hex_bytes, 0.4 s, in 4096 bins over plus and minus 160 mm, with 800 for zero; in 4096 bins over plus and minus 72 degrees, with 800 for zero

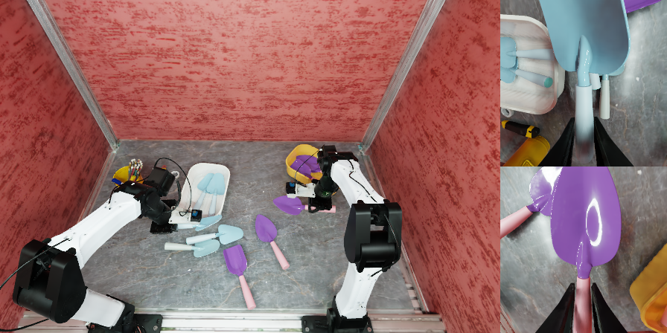R 219 793 467, -18 98 0, 15 3 99, 19. L -233 787 393, 18 97 14, -2 15 -99, 23. Camera 892, 1 78 63, 100 -1 0

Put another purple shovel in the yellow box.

7BE9A47B67997F9894FFF84C74980B8127D66EAFFF
